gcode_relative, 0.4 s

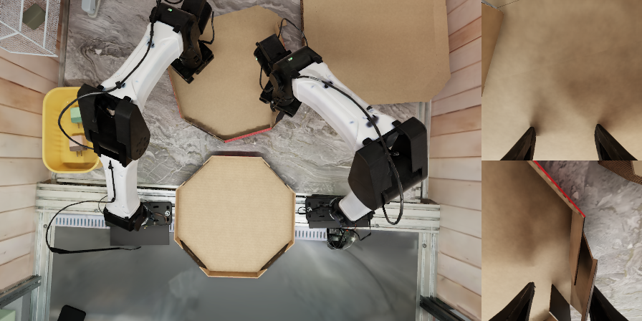R 315 -128 40, -2 -4 -100, -52 -85 5, 56. L 432 116 15, 2 1 -100, 71 -70 0, 59. Camera 139 -13 739, 2 0 -100, -3 -100 0

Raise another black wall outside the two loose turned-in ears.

T1 G91 G1 X-0.4 Y0.1 Z-0.2 A-0.2 B-0.1 C-0.1 S55.6
T2 G91 G1 X0.0 Y0.0 Z0.0 A0.0 B0.0 C0.0 S60.1
